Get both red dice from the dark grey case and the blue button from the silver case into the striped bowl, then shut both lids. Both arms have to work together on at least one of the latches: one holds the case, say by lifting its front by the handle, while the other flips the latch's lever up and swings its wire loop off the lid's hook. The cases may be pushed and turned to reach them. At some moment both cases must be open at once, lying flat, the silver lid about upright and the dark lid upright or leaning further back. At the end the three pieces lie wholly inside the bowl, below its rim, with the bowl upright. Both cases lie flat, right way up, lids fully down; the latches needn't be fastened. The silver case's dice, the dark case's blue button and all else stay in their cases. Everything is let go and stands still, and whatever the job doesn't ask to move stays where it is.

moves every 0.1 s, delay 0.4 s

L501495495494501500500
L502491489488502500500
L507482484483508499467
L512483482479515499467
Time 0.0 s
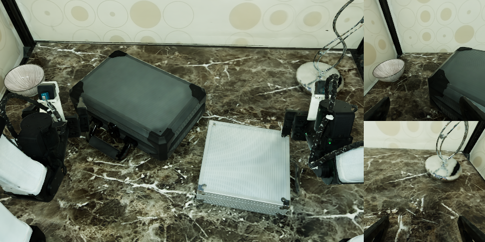C553 R581658378514544589599492488095 L423649378485515598598510514096

L515504478470522498483
L517526473462527498500
L519536469458529498500
L521532467459530497500
L521522465463530497500
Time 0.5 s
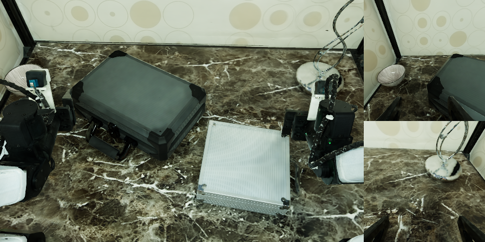C553 R581658378514544589599492488095 L424636374491520598599510507064

L520515465466530498500
L518516469468529499500
L516515471470528501500
L516524483478522503500
L516531493487515505500
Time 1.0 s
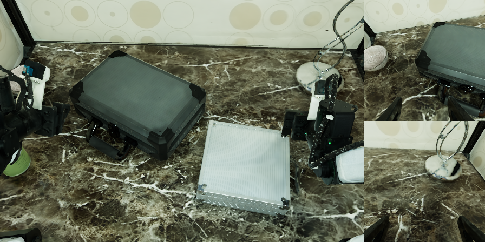C553 R581658378514544589599492488095 L425640366516558580597507476063

L518535494491510504500
L517534494493506502500
L509521497496503502500
L502509501
L500500503
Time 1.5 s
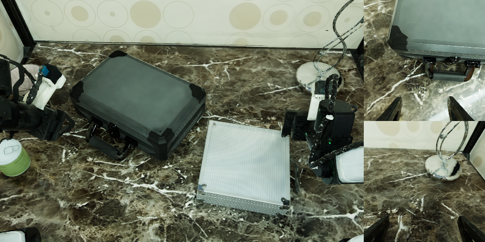C553 R581658378514544589599492488095 L429648361530579553588500452063

L500499502
hold
hold
hold
L503507513502500500500
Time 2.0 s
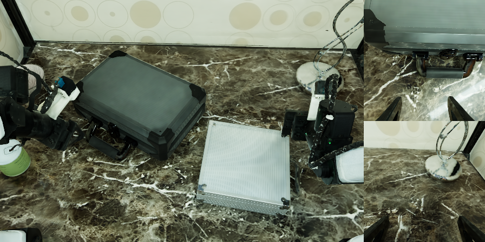C553 R581658378514544589599492488095 L432655360530583548586499448063

L506514526504501500500
L507519535505501501500
L507521534504500500500
L506518530504499500500
L505514526504499500500
L504511521503498500500
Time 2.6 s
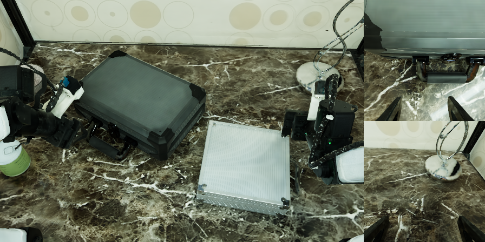C553 R581658378514544589599492488095 L434659364530582548584500446063

L503509517503498500500
L503507514502498499500
L502506512
L501504509
L502503508
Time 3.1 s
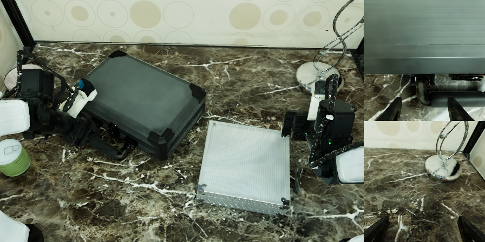C553 R581658378514544589599492488095 L437668371531583547584500445063

L503502509
L505503509500499500500
L504503508
L502501507499499500500
L500497507
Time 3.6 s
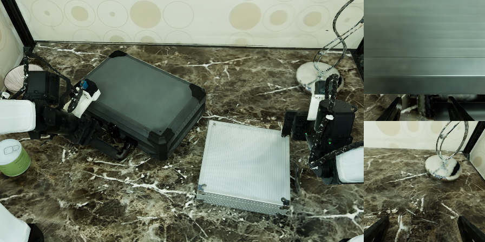C553 R581658378514544589599492488095 L438671374531582548584500446063

L499495508
L499496506
L499497505501499499460
L499497505500499499460
L500497504500499499460
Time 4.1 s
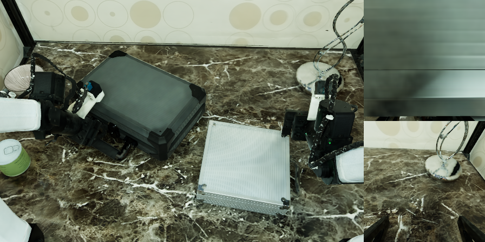C553 R581658378514544589599492488095 L439673374530583547584500446063

L501497504500500499468
L501497503501500499468
L501497503501500499468
L501497503
L501497503
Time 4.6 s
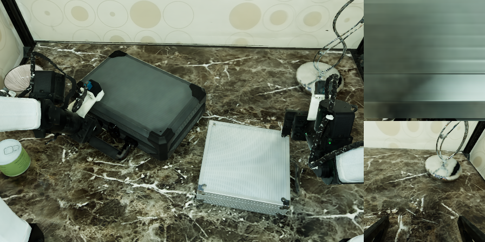C553 R581658378514544589599492488095 L439673375530583547584500446034

L501497502
L501497502
L501497502
L501497502
L501498502
L501498502
L501498502
L502498502
L502498502
L501498502
L500498502
L501498502
L502498502
L501498502
L501498502
L501498502
L501498502
L500498502
L501498502
L501498502
L501498501
L501498502
L501498502
R500490497497500500500 L499498500
R500479493493500499500 L497498498
R494457495497496497500 L494498494500500498490
R488440499502492496500 L491498491
R474455495505484490500 L483498484
R461475490505477485500 L475499477
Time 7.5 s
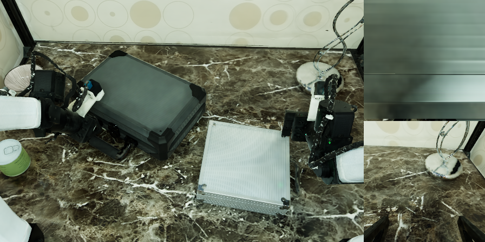C553 R581658377514546588599491489095 L439673375530583547584500446034

R452493485504472480500 L471498471
R451500482504470478500 L469498466
R451497481506469477500 L470498465498499499490
R451492483508469478500 L472498465
R451490483509468478500 L482498473499500500490
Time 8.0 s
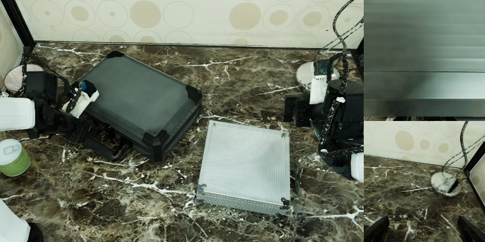C553 R573640377505540592598483503095 L435673374531582547584500445034

R451492482509468478500 L492498479
R452494481508468478500 L500498484499502500523
R452496480507468477500 L503498486499502500523
R452496480507468477500 L503498486499502500521
R452493481508468478500 L500507483496502502500
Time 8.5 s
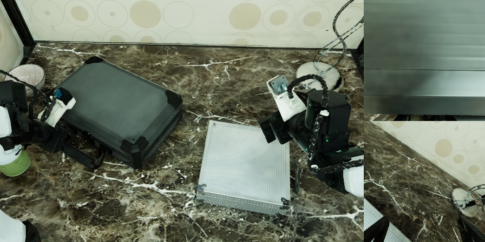C553 R554642371479540589582457538095 L423673368530582548586499448034

R452492483508468478500 L499511472491502503500
R452496482507468478500 L499508464489501503500
R453499481506468477500 L502501459490501503485
R454500480505467477500 L505498456491501503485
R455500479505467477500 L511505457492501503491
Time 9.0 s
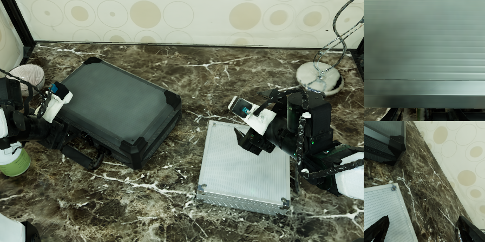C553 R535642364457544578546436562095 L424668369533578553585499448056

R456501479505467477500 L516513458492501503500
R456502478505468477500 L520521461491501503500
R457503478505468477500 L521524464490500503500
R458506484507471480500 L516523469490499503500
R460509490508474482500 L510521473491498503500
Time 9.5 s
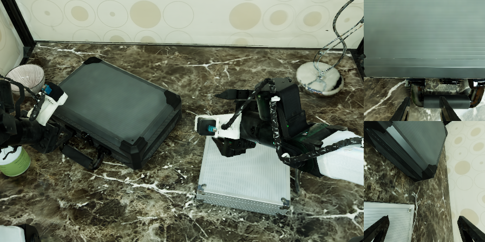C553 R516641359442554561500426567095 L425661362532577555586501448041

R463517498509479486500 L503519479492497504500
R464522505510482489500 L499519482492498504500
R469524509510486492500 L496518484492498504500
R471521513511488495500 L496518484492499504500
R476513512509491498500 L496518484492499504500
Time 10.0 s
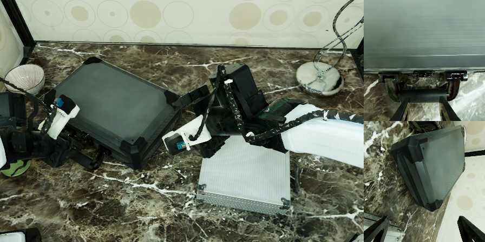C553 R498643356438566543459426554095 L433663354534578553584500446041

R480507511508493499500 L496518484492499504500
R486498508506496500500 L497516486493499504500
R490494505505497501500 L498511490495500503500
R493492503504499501500 L499506495498500502500
R494493502503499501500 L500502498
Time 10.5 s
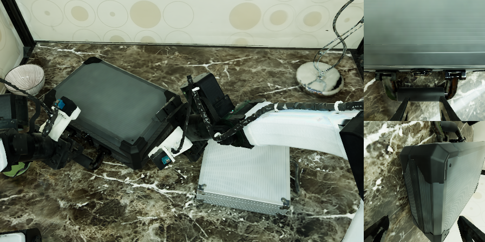C553 R488656358440571537443430542095 L433664353533579552585499447041

R495494502
R495494502
R496495502 L501498501
R497497501 L500498501
L500498501
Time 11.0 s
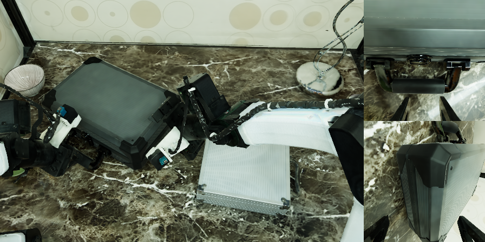C553 R487656359439570538441429538095 L432667350530583548586499448041

hold
hold
hold
R496504504 L501501511
R491507509 L502503521502500500500
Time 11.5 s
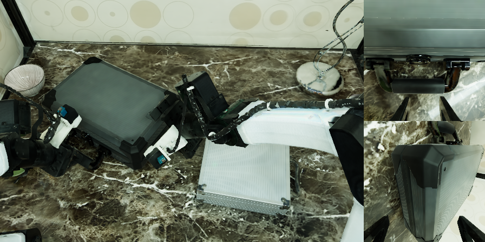C553 R485655360438569539441427536095 L432667350530583548585500448041

R488510512 L503505528
R489511512 L503502533504499500500
R493507508 L500495530505497501500
R495506506 L499496527505497500500
R495505506501500502500 L499499523504497500500
R496504504 L499500519503497500500
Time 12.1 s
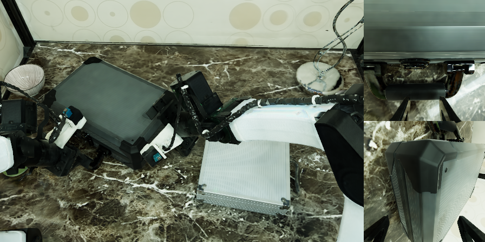C553 R483658363439569538441428536095 L433671352531584545584498446041

R497506503 L500501518503497500500
R497505503 L499500517503497500500
R498506502 L499502516503497500500
R498507501 L499503514502498500500
R498506501 L500504512
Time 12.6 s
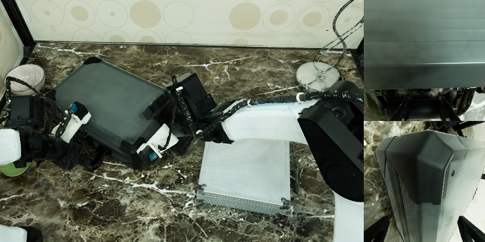C553 R480660365438569539442427536095 L435673357531583546584499446041

R498506501499500500500 L501505510501498500500
R498505501 L501505509
R499505500 L500504507
R501505499 L498503506
R501505498 L498502505
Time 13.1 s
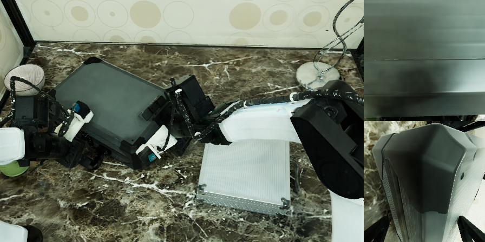C553 R479662366438568539442427535095 L435675359531582547584499446041

R502504498 L498502504
R502505498 L498503503
R502505498 L498503503
R502505498 L499502503
R502504498 L499500503
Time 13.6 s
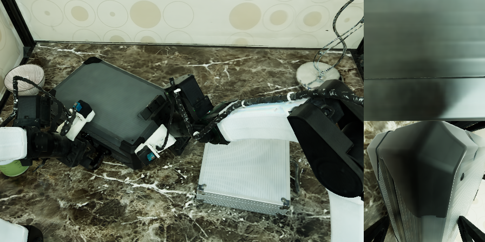C553 R479663367438568539442426535095 L436675360531582548584500446041

R502504498 L500499503
R502504498 L500499502
R501504498 L500499502
R502504498 L500498501
R502504498
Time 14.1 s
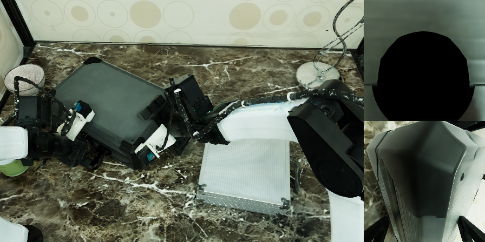C553 R479663367438568539442426535095 L435676361530582548585499448041

R501504498
R501504498
R502504498
R502504498
R502504498
R502504498
R502504498
R502504498
R502503498
R501503498
R501503498
R501503498
R501503498499500499480 L500500501500500500483
R501503498499500499480 L500500501500500500483
R502504498499500498487 L500499501500500500491
R503507497499500497493
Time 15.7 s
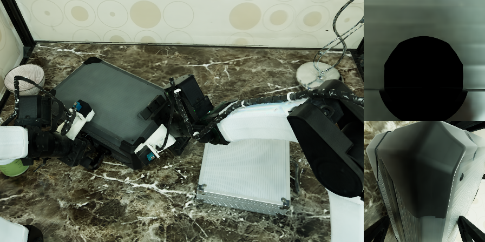C553 R479663367438567539443426535095 L435676361530582548585499448041

R503507498499500497494
R504507498499500497494
R505508497499500497504 L499501495495500501500
R507508496 L497503489491500503500
R508509496 L497501488489500504500
R508509496499501497500 L497499487489500505500
R507508497499501497500 L497498487489500505500
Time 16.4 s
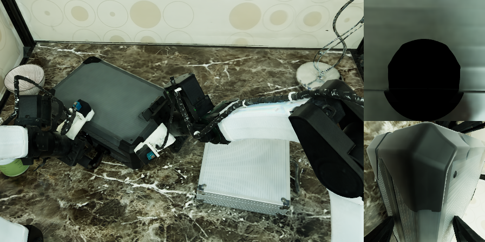C553 R478661367436566539443425535081 L435676361529583548585500448026

R508508498499501496500 L496496487489501505500
R508508498498502496500 L497496488488501505500
R508508498498502496500 L497496489487501506500
R508508498498502496500 L498495492488501507500
R508508498498502496500 L499495494489501506500
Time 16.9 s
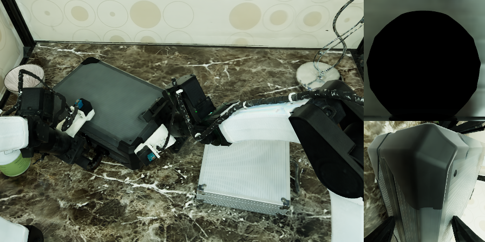C553 R478661366435565539444424533079 L434675359524589539586499449025

R508508498498502496500 L500495497492501504500
R508508498498502496500 L501494499495501502500
R508508498498502496500 L502495501497501502500
R508508498498502496500 L502496502
R508508498498502496500 L502496502
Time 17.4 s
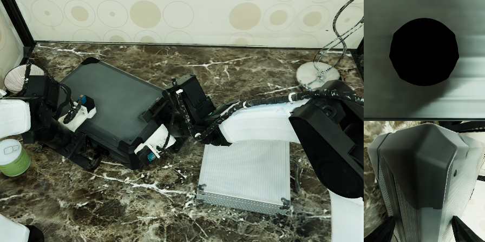C553 R478661366435565539444424533079 L433672358517595528586500448025

R508508498498502496500 L502497502
R507508498498502496500 L502498502
R507508498498501496500 L502498502
R508508498498502496500 L502498502
R508508498498502496500 L502498502
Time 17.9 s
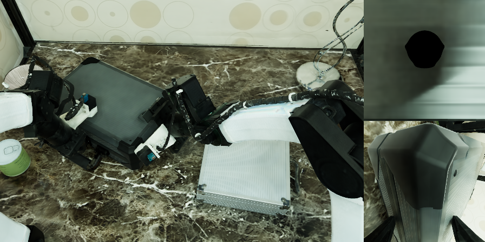C553 R478661366435565539444424533079 L433671357514596524585501447025

R507508497498501496500 L502498502
R507508498498502496500 L502498502
R507508498498502496500 L502499502
R508508498498502496500 L502499502
R508508498498502496500 L502499502501500499515
R508508498498502496500 L502499502501500499515
